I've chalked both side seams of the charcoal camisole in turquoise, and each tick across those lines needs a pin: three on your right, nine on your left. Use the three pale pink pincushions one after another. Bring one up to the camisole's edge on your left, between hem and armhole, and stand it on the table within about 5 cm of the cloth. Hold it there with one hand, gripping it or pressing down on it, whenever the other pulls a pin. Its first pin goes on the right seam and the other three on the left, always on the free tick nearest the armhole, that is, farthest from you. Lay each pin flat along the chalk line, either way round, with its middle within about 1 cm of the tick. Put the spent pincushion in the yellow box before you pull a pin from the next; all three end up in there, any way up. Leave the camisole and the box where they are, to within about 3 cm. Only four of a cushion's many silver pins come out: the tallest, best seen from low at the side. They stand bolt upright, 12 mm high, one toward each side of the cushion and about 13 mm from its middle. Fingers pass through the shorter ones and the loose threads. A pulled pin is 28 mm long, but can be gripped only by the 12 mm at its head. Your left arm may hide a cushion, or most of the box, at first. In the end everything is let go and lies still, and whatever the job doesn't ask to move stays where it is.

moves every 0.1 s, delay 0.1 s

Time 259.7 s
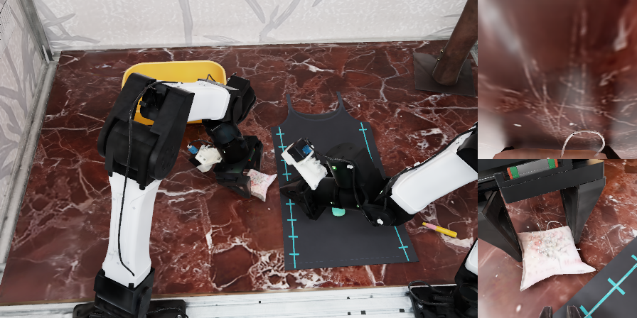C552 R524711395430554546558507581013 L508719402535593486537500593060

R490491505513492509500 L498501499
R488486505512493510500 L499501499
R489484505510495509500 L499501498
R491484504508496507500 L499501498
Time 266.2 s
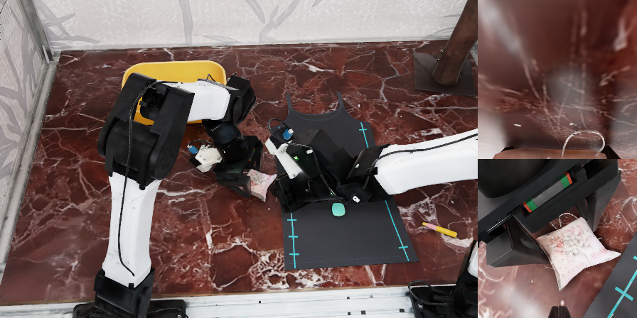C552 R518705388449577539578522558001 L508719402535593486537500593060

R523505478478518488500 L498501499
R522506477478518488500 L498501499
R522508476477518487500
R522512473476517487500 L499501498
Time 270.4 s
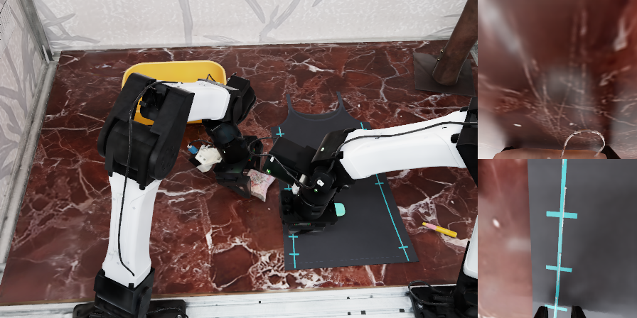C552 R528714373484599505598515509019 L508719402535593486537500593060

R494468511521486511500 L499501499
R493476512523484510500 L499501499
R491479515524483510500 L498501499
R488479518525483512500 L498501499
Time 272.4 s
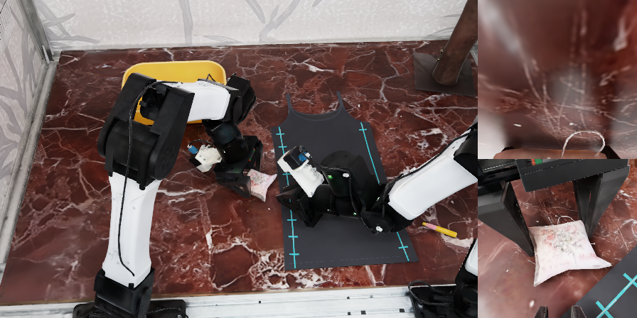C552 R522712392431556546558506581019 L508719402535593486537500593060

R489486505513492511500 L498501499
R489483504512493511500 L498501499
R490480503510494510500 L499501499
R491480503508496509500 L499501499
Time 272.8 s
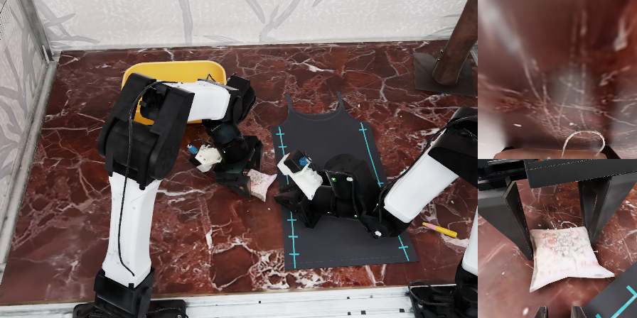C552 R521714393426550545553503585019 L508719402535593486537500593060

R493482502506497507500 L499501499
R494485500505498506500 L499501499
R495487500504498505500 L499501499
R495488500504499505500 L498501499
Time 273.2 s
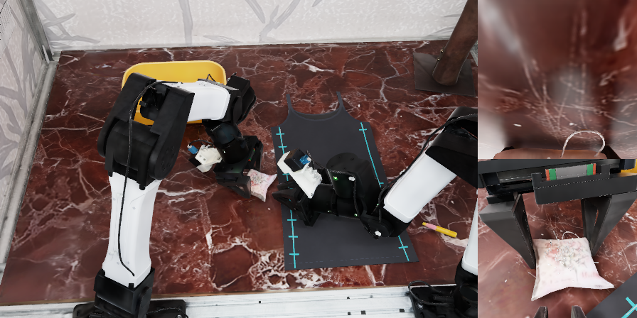C552 R520712393423546545551501586019 L508719402535593486537500593060

R496489500503499504500 L498501499
R497492500502499503500 L499501499
R499495500 L499501499
R499497500 L499501499
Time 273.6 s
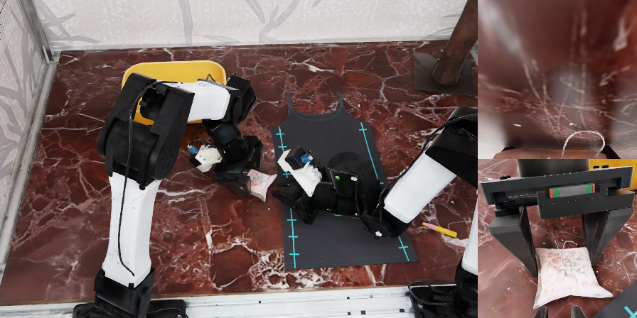C552 R519710394422542545550501586019 L508719402535593486537500593060

L499501499
L499501499
L498501499
L498501499
R496500502501500501500 L499501499
R492500505 L499501498
R484500510502500503500 L499501499
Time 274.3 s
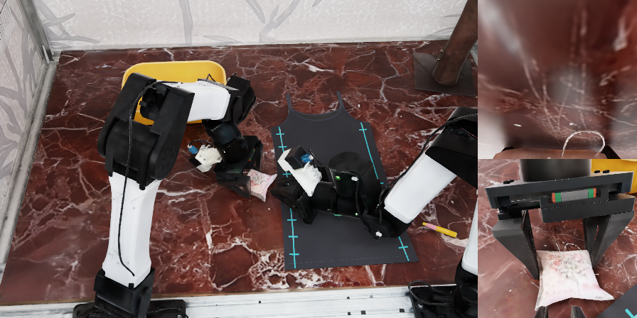C552 R519709394421541545550501587019 L508719402535593486537500593060

R478501515502501504500 L498501499
R480499514503501504500 L498501499
R482497512503501504500 L499501499
R483496511502501504500
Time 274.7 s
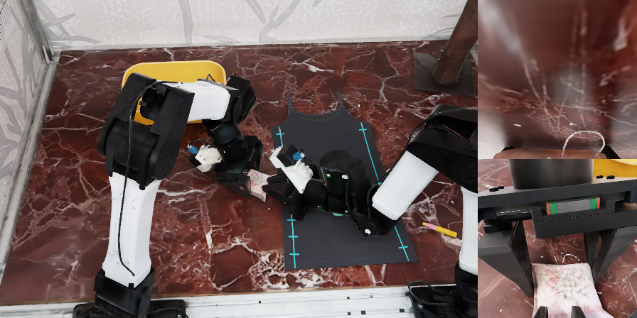C552 R515711397420539546550500587019 L508719402535593486537500593060

R483497510502501504500 L499501499
R485500509501501503500 L499501499
R487502507 L498501499
R487502506 L498501499
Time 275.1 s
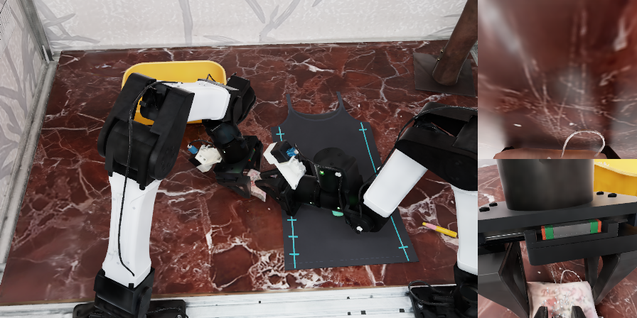C552 R511710400419536547550500587019 L508719402535593486537500593060

R489501505 L499501499
R489502504 L499501498
R489503505 L499501498
R489504505 L498501499
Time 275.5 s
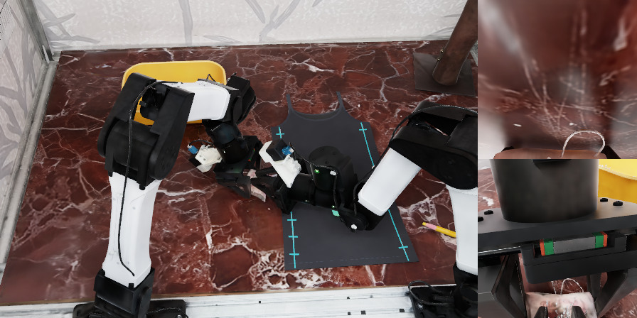C552 R509710401419535547550500587019 L508719402535593486537500593060

R491504504 L498501499
R494504502 L499501499
R495503501 L499501499
R495503501 L499501499
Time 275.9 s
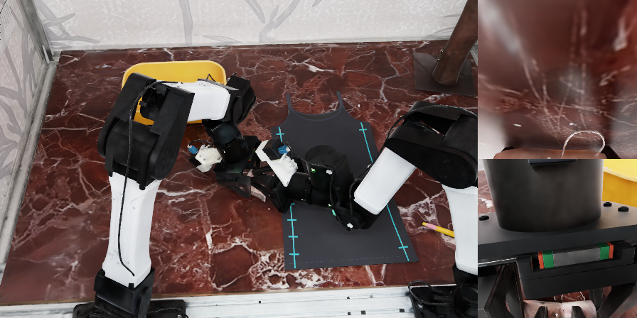C552 R507711402419535546549500587019 L508719402535593486537500593060

R495503501 L499501499
R495503501 L499501499
R497503501 L499501499
R499503501 L498501499
R500502501 L498501499
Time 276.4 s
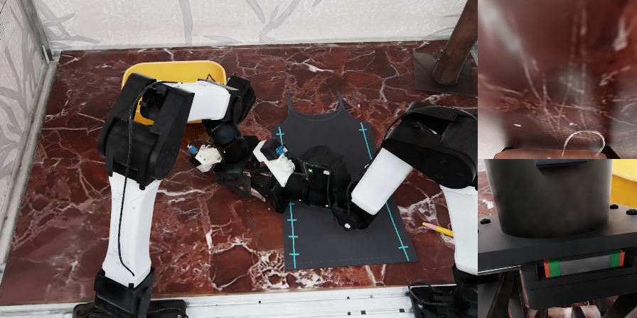C552 R506711402418534546549500587019 L508719402535593486537500593060

L499501499
L499501499
L499501499
L498501499
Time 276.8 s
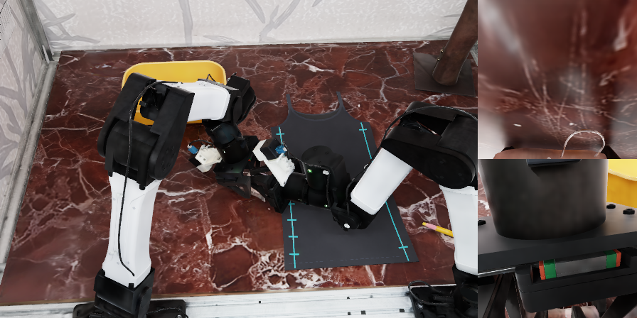C552 R506711402419535547550501586019 L508719402535593486537500593060

L499501499
L499501499
L499501499
L498501499
R500500500500500500481 L499501499
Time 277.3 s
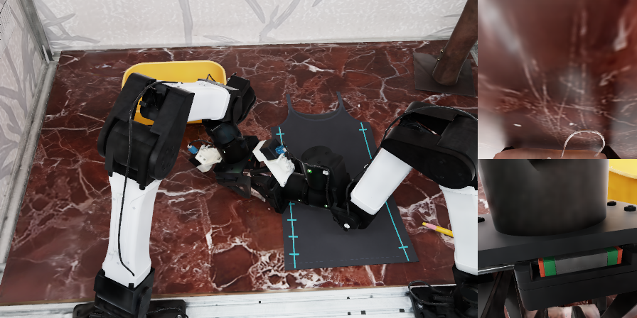C552 R506711402419535547550501586019 L508719402535593486537500593060

R500500500500500500481 L499501499
R500500500500500500495 L499501499
L498501499
L499501499
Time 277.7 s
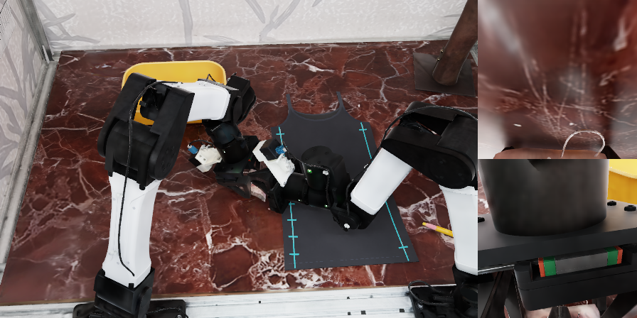C552 R506711402419535547550501586001 L508719402535593486537500593060

L499501499
R500496500 L499501499
R501491500 L498501499
R503484499 L498501499
R505477497 L499501499
R516475490 L499501499
R527479484499501500500 L499501499
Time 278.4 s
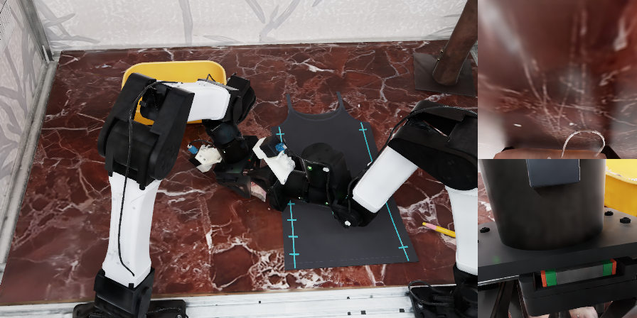C552 R506710402419536547550501586001 L508719402535593486537500593060

R531488478495504497500 L499501499
R528493477490507496500 L499501499
R522495477486511494500 L499501499
R521500477482514492500 L498501499
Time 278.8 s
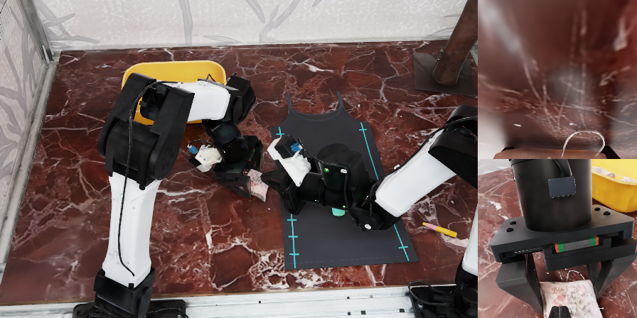C552 R513703395421539548553504585001 L508719402535593486537500593060

R521507478479516490500 L498501499
R523512480478518488500 L498501499
R521512482478519487500
R520509483478519488500 L499501498
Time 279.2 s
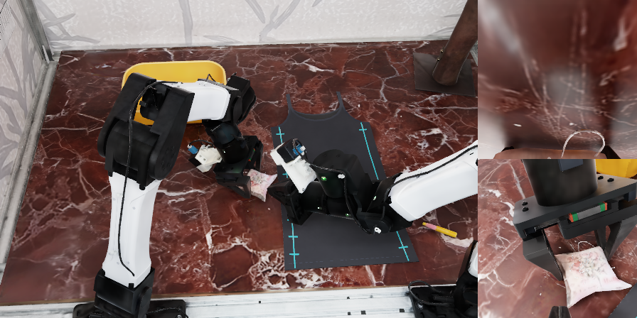C552 R516703387431554548563514576001 L508719402535593486537500593060

R520507483478520489500 L499501498
R522507482478520488500
R522507481478520488500 L498501499
R522505480479519488500 L499501499
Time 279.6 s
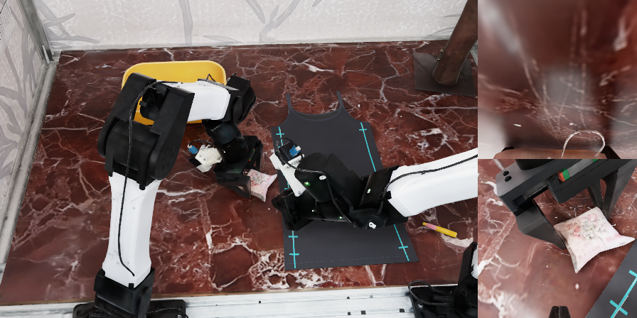C552 R518704381444570545576522561001 L508719402535593486537500593060

R523504479479519489500
R523505478479519488500
R523506478479519488500 L498501499
R522507477478519487500 L498501499
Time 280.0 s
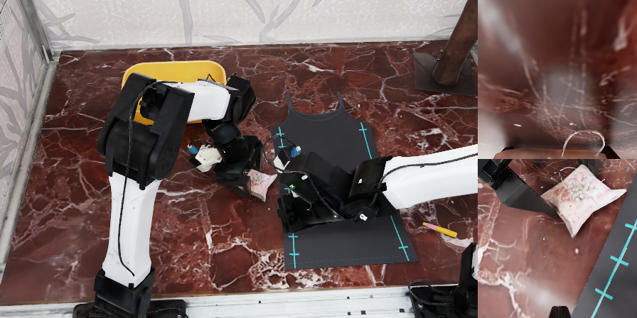C552 R521704375457582537587525543001 L508719402535593486537500593060

R523510475477518486500 L499501499
R523510473477517486500
R523511473477516487500 L499501499
R521513474478516488500 L498501499
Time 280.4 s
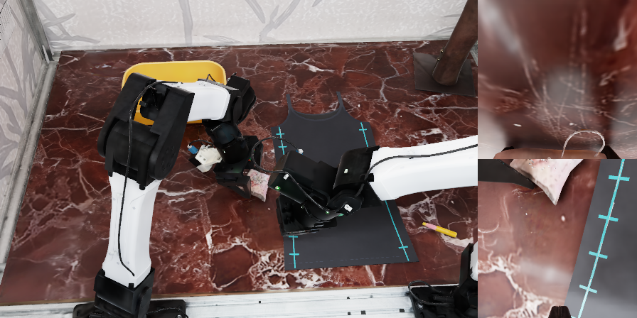C552 R523705370471592526595523523001 L508719402535593486537500593060

R517517482483512490500 L498501499
R513518488489508492500
R510516494493505495500
R508512497495503497500 L499501498
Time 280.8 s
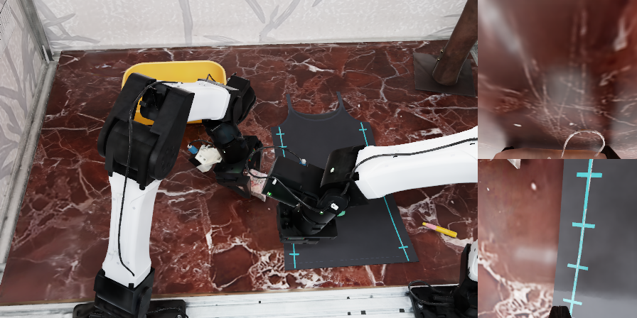C552 R525710365480597515598518509001 L508719402535593486537500593060

R507509499497502498500 L499501498
R508511499497502498500
R509513499498501497500 L498501499
R510515498498501497500 L498501499
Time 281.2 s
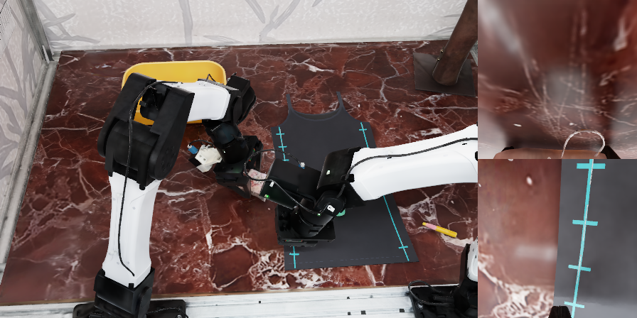C552 R525712365481597513598519508001 L508719402535593486537500593060

R510514498498501497500 L499501499
R510511499498501497500 L499501498
R510508499498501497500 L499501499
R510506499498501497500 L498501499
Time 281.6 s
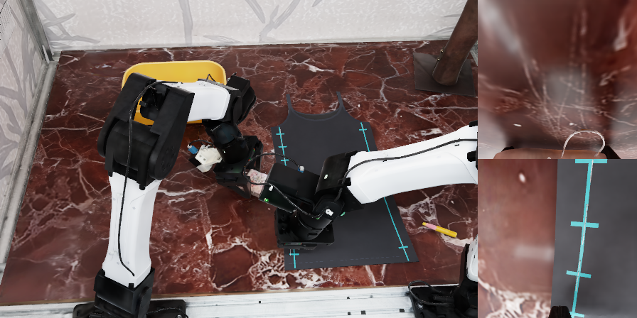C552 R525714365481597513598518507001 L508719402535593486537500593060

R511506498498501497500 L498501499
R511506498498501497500
R510505499499501497500 L499501499
R506502500 L499501498
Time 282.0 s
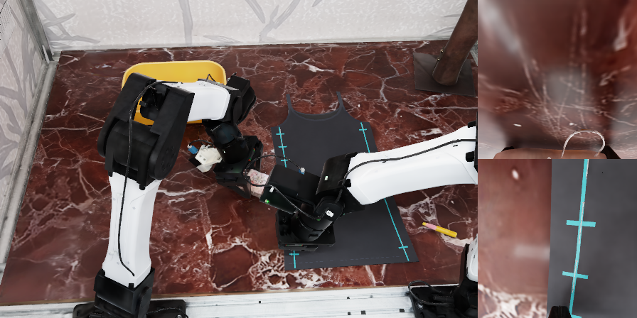C552 R526715364482598512598518507001 L508719402535593486537500593060

R504500500 L499501499
R503500500
R503500500 L498501499
R502500500 L499501499
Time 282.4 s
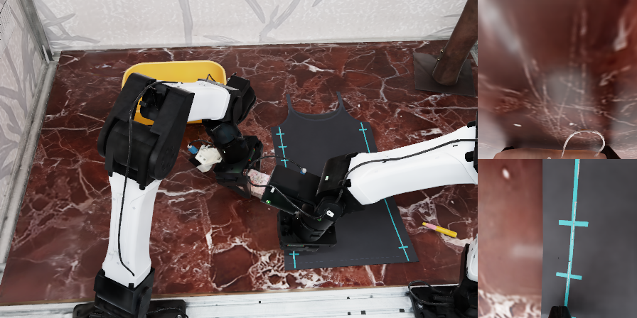C552 R526716364483598512598517506001 L508719402535593486537500593060

hold
hold
L498501499
L498501499
R500499501500500500514 L496492499
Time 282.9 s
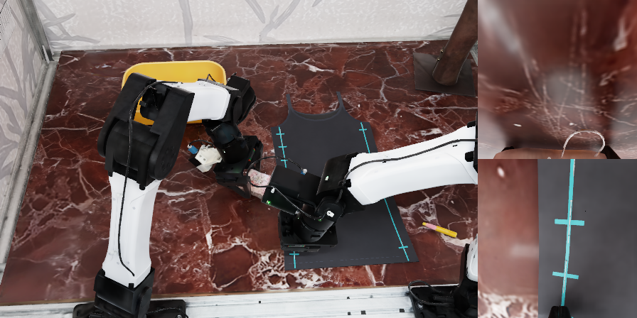C552 R527716364483598512598516506001 L508719402535593486537500593060

R500499501500500500512 L494484499
R500495500500500500509 L489471503501503503490
R500490499 L485458509504506503490
R499488499 L488454515507507501490
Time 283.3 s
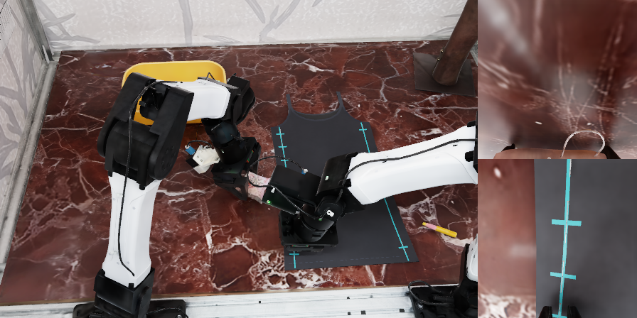C552 R528716364484598511599515506013 L505718399530594482537506593060

R498479498 L492450528514513499490
R496470498501499503500 L493448534518519499490
R494468498501499504500 L493445539520524500490
R495470498501500504500 L491447541521526501490
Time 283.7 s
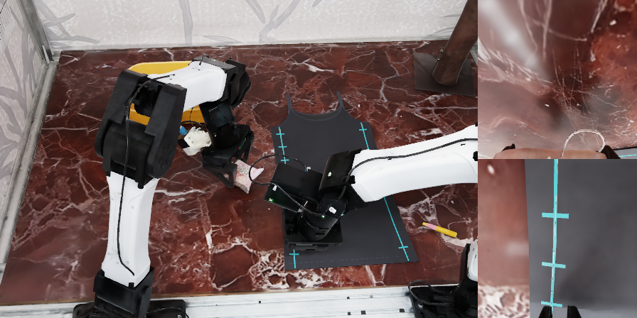C552 R529712364486598511599514506013 L499709404521596483546505589060

R496481498 L489451539520526502490
R497488498 L487456536519527503490
R495490498 L486459537518527504490
R493490499 L485459540519527504490
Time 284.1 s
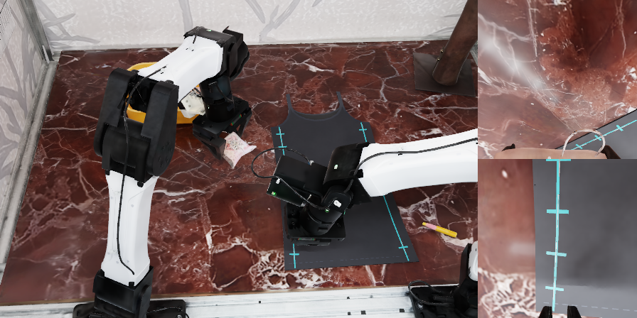C552 R530709363485598511599514505013 L494698413511599493565498576060

R492490499501499503500 L484460544519527504490
R492490500501499503500 L483461545520528505490
R492491500501499503500 L481464548520527505490
R495494499 L480466549520527504490
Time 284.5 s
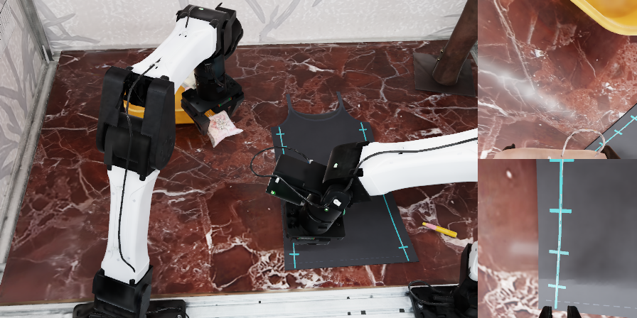C552 R529707363485598511599515505013 L487692422502600502581497558060

R498497499 L487470542518522502490
L486473544518521501490
L486474547518521501490
L486475550519520500490
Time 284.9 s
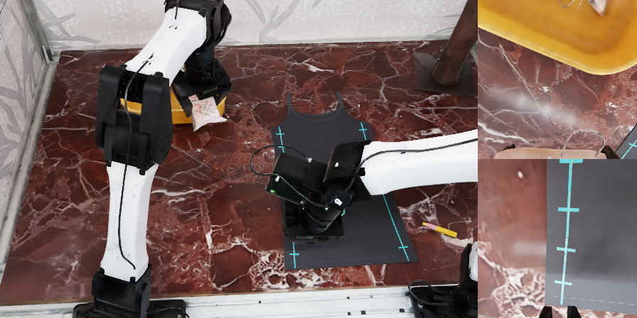C552 R528706363483598512598516506013 L479689431496599510591500542060

L483476554520519501490
L482478556520519501490
L483477560521520501490
L488477552520516499490
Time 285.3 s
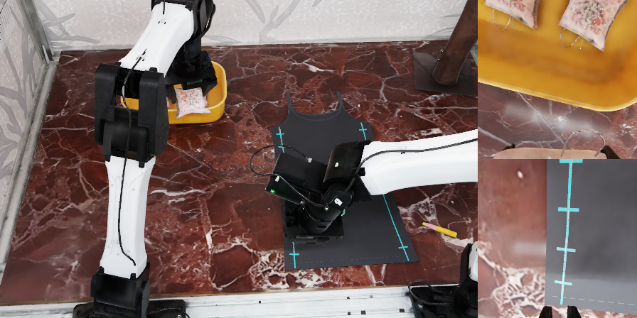C552 R528706363483598511598516506013 L471690440493599515596503528060

L490475549520515499490
L493473546520515499490
L493472548520514498490
L494473545519512498490
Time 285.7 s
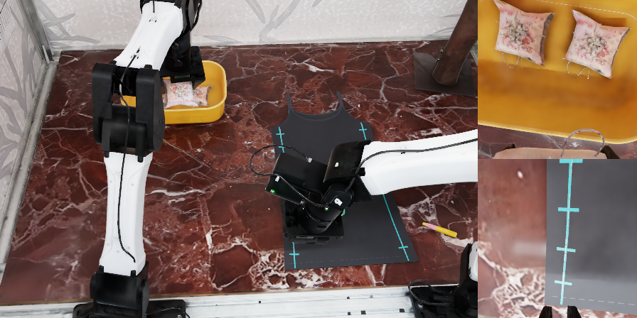C552 R528706363483598511598516506013 L466691448492598520598504517060

L495473542518511498490
L498472538518510497490
L500471536518509497490
L501470535518508497490
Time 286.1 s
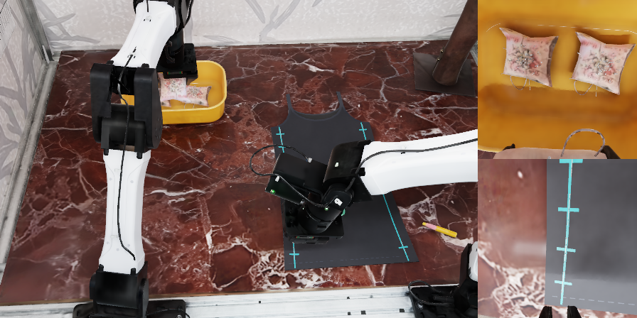C552 R528706363483598511598516506013 L462693453492597523599506511060

L501470535518507497490
L500470536518507497490
L499470536517507497490
L501469533517506496490
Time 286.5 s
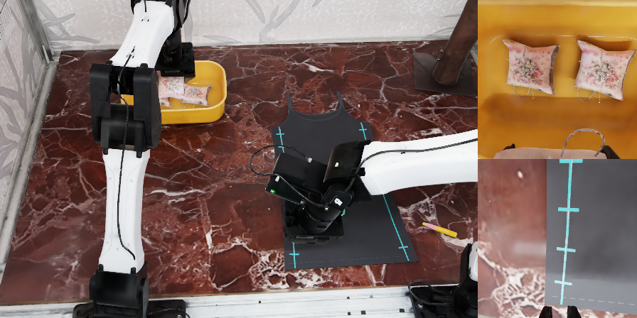C552 R528706363483598511598516506013 L461693455492596525600506507060

L503469530516505496490
L505470526515505496490
L505469525515504495490
L505470524515504495490
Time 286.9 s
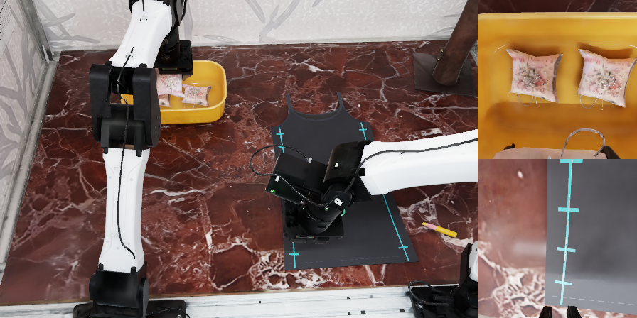C552 R528706363483598511598516506013 L460693457492596527600507506060

L505470524515504495490
L505472523514503496490
L505475519512503496490
L504481513509502497490
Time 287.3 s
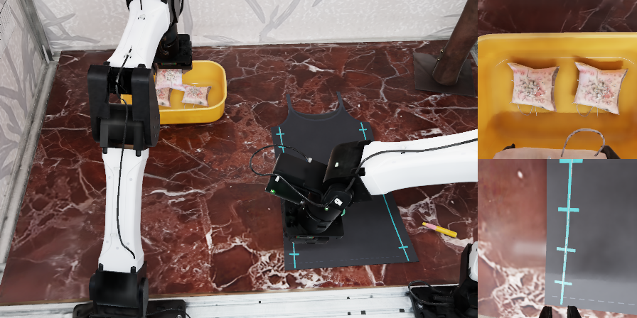C552 R528706363483598511598516506013 L460690461494594533600505504060

L503488506505501498490
L501490501503500499490
L500491499
L500493499
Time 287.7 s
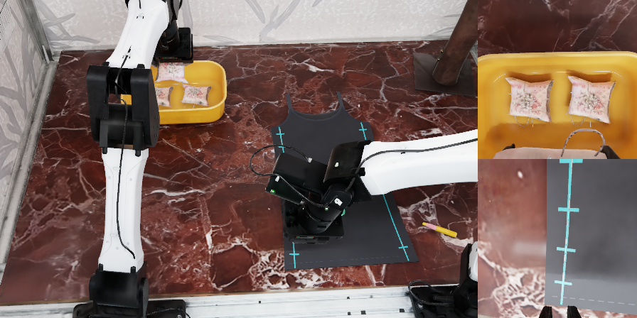C552 R528706363483598511598516506013 L461687463497592538600502503060

L499497498
L499502498
L499504498
L499505498
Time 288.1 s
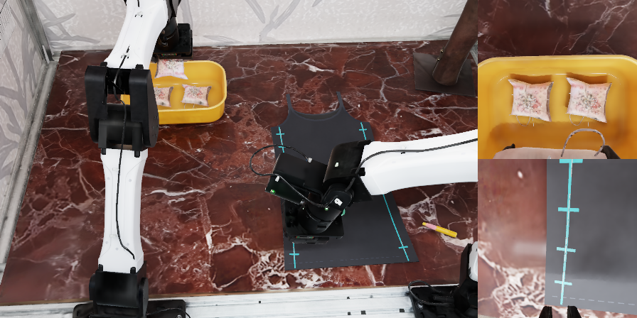C552 R528706363483598511598516506013 L461685463497592540600502503060

L500504498
L500504499
L500502500
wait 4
R500492500501500499505 L500510500
R500484500503500499505 L500518500498500500490
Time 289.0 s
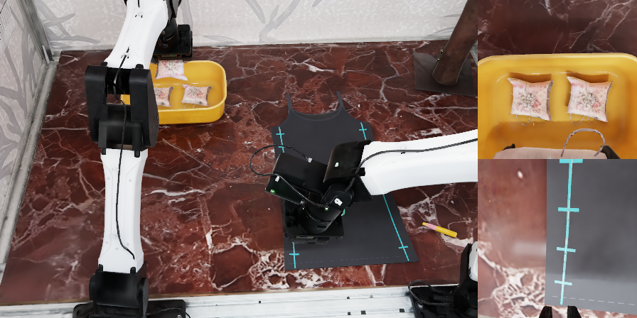C552 R528706363483598511598516506014 L461685463497592539600502503060

R502470503505500498516 L501530501496499500490
R504458506507500497514 L501534504496499500490
R507461506507501497507 L501534505497499500490
R516464511507501495516 L502542504495499500490
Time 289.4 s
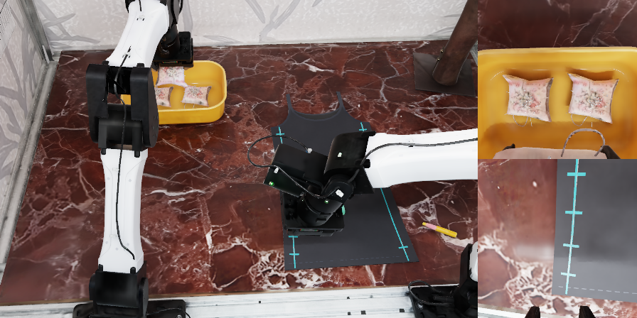C552 R527698364483597516598516507031 L461690463497593537600502503060

R525468514507501493516 L502549503494499500490
R528467519507501492509 L502551504494499500490
R529464524508500493516 L502545503494499499490
R530465526509500493515 L502538503495500499490
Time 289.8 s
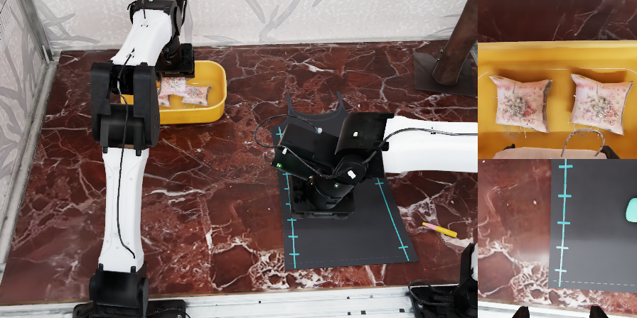C552 R531687368486596522599513506050 L461700463497594533600502503060

R531466525508499492508 L502532503496500499490
R531467525508498492516 L501525501497500500490
R531466525508498492516 L501522500497500500490
R531467525508498492508 L500520499496499500490
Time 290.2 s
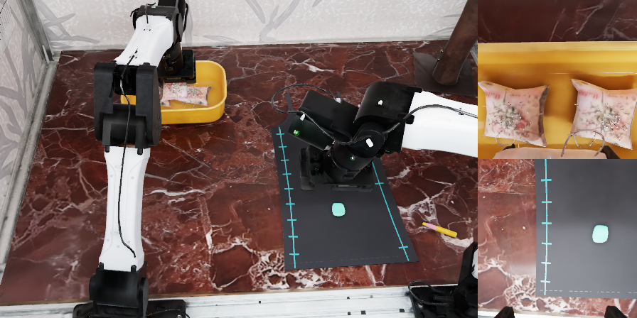C552 R538677376490595530599509505073 L462705464497595532600502503060

R531466524508498493512 L500518499497499500518
R531466524508498493512 L500518499496499500518
R526473519507498493507 L500517499497500500514
R521478515506497494505 L500515499497500500500
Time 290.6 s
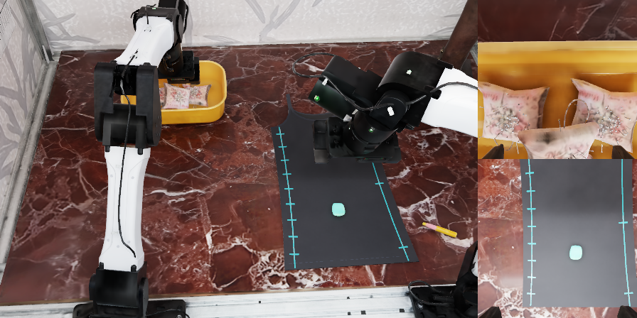C552 R546666384494593537600505505089 L462706464497595531600502504076

R517483512505497494505 L500508499
R512488508503498495500 L501495499
R508491506503499497500 L501486499502500500500
R505495503502499498500 L500473499504500500500
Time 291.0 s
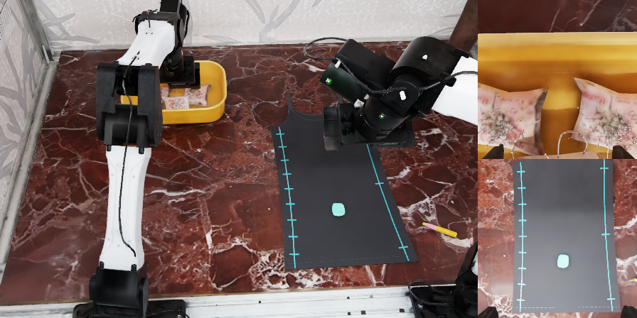C552 R550662387496592540600501506093 L462709464497596529600502504076

R504497502 L501463499505500500500
R504497502 L501459498506500500500
R504497502 L501452499508500500500
R503497502 L501449500509500500500
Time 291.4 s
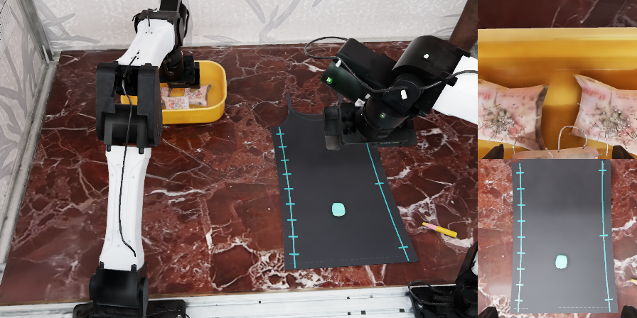C552 R551662387497591541600500507093 L461708463497596529600502504076

R502497502 L502451499508500500500
R501498501 L502458499507500500500
R500498501 L502463498506500501500
L501466498505500501500
